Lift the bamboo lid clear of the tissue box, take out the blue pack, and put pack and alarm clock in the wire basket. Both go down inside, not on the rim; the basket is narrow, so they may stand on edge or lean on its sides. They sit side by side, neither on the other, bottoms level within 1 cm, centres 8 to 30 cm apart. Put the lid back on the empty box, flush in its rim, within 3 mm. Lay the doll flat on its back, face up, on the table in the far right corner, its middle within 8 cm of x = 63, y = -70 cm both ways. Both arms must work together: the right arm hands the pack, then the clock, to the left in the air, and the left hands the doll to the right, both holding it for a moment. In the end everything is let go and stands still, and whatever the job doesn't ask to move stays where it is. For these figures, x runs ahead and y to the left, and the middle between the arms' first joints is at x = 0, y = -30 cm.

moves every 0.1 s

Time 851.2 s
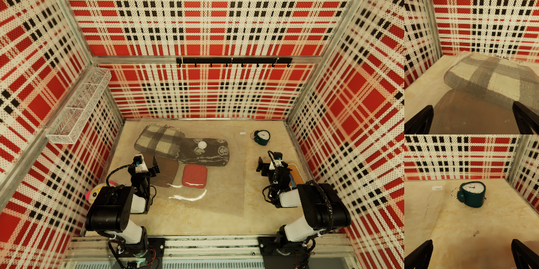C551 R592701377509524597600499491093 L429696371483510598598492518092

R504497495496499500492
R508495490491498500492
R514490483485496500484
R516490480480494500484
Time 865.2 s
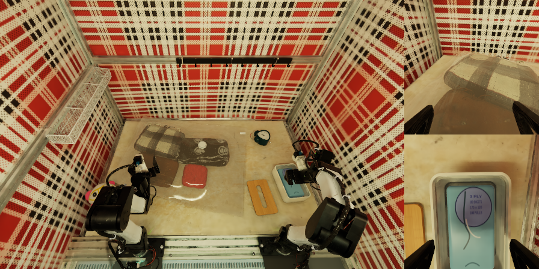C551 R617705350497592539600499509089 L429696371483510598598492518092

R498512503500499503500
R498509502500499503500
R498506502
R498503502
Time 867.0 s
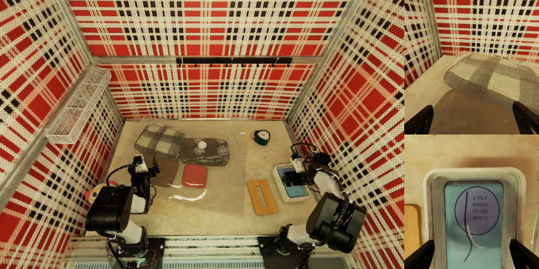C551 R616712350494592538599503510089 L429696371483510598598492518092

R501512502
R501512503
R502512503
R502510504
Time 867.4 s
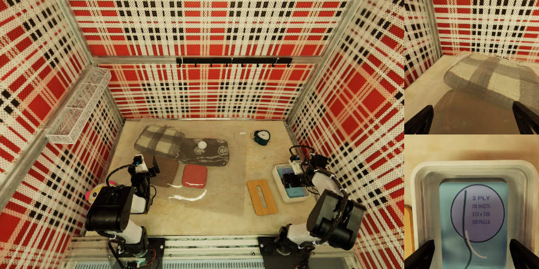C551 R616716350494592538599502510089 L429696371483510598598492518092

R501508503
R501506502501500499495
R500506501500500499495
R500506501
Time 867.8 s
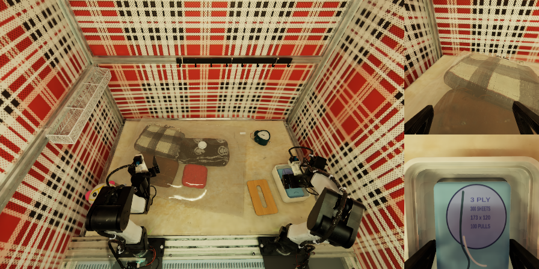C551 R617718350494592539599502510085 L429696371483510598598492518092

R500504502
R500502501
hold
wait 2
R500502501500500500492
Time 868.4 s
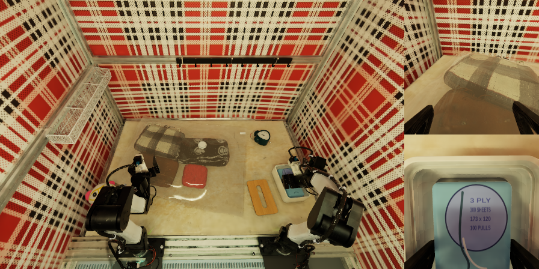C551 R617719350494592539599502510083 L429696371483510598598492518092

R501502500500500500492
R501501500500500500484
R500501500500500500484
R500501500500500500484
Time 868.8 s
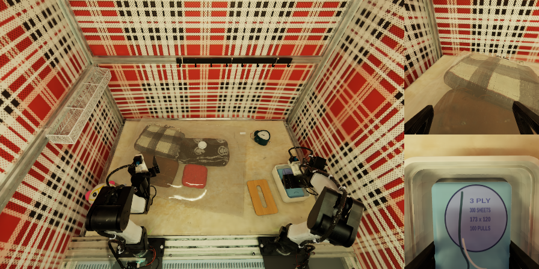C551 R617719351494592539599502510075 L429696371483510598598492518092

R500500500500500500484
R500500500500500500492
R500500500500500500492
R500500500500500500492
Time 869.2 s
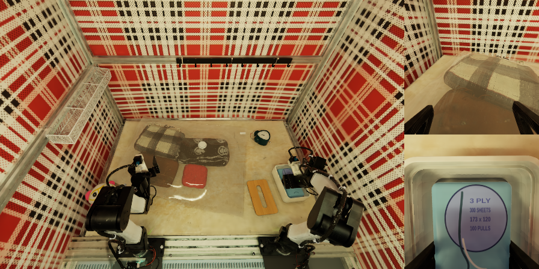C551 R617719351494592539599502510075 L429696371483510598598492518092

R501500500
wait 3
R502493503
R503487505
R504473507
R504459508
R502447506
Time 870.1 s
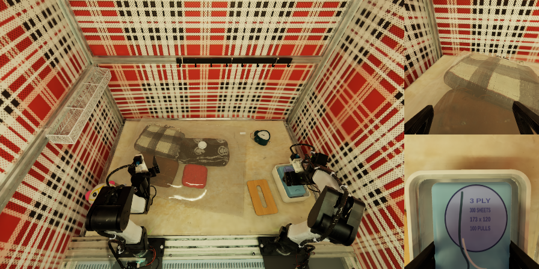C551 R618714353494592538599503511075 L429696371483510598598492518092

R498443501
R495448495
R486449493501502501490
R478451493500503503490
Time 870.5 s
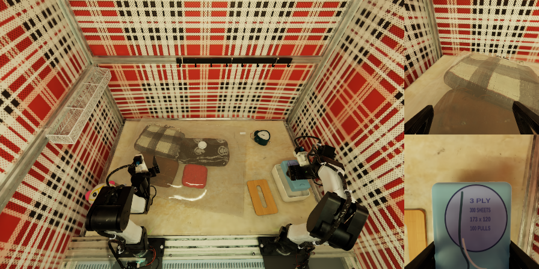C551 R617701354493592539599503511075 L429696371483510598598492518092

R475455494500503503490
R469458496501504505490 L507496496499502497500
R465463498501506506490 L515491493499503494500
R459465499501507507490 L520486490499504492500
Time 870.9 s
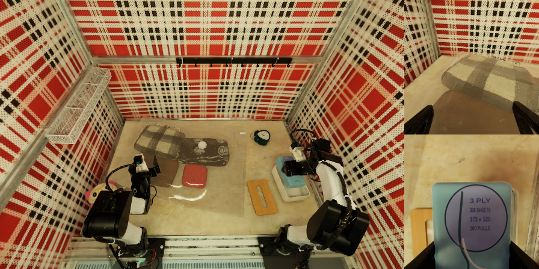C551 R607693354489592538599508510075 L432693370486509599598490515092

R458466501502508507490 L526486486497505489494
R459467503503509508490 L526492483494504488494
R459467503503510508490 L528495482491505486500
R471471503503509506490 L518503486491502489500
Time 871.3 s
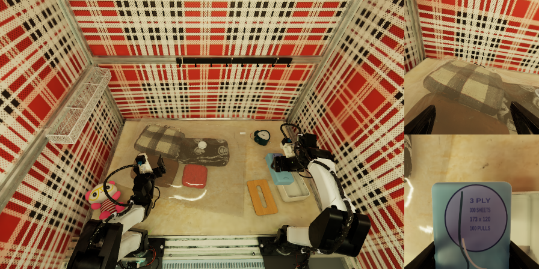C551 R592688356482591537598516507075 L443684365496508600597478506087

R471470503503509506490 L519502487490502489500
R469469504504509506490 L523497488491503488500
R462467506504509507490 L530486485493504486500
R470471505504507506490 L521486489495502488500
